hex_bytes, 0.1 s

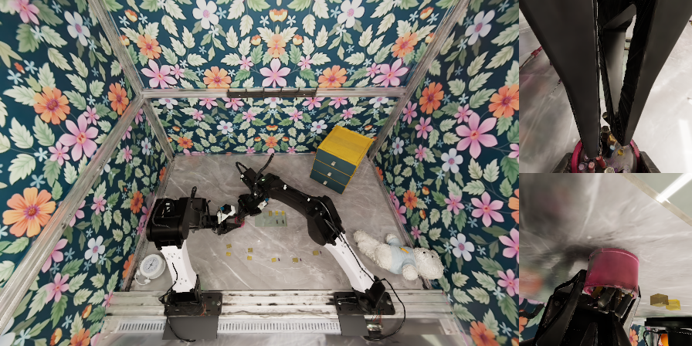R -92 840 436, -56 80 -22, 52 13 -84, 11. L -107 879 430, 91 35 20, 21 -1 -98, 45. Camera 906, -1 78 63, 100 1 0

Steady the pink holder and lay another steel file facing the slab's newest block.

80880580180180280CE33800800800800800800954
